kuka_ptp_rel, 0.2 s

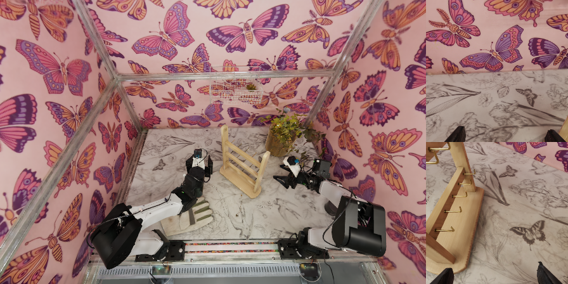R joints -17 80 35 -9 -57 -48, 313 -254 129, 55 71 -43, 78 -62 -2, 75. L joints -43 75 32 31 -37 -6, 346 127 223, 98 -8 -16, -8 -100 -2, 70. Camera -123 63 904, 64 1 -77, -1 -100 -2

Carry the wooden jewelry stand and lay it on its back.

R: PTP_REL {A1 0.32, A2 0.36, A3 1.43, A4 -4.82, A5 -1.24, A6 -4.64}
R: GRIP(73.9)
L: PTP_REL {A1 -2.25, A2 0.75, A3 2.61, A4 -1.09, A5 -2.10, A6 -0.18}
L: GRIP(69.6)
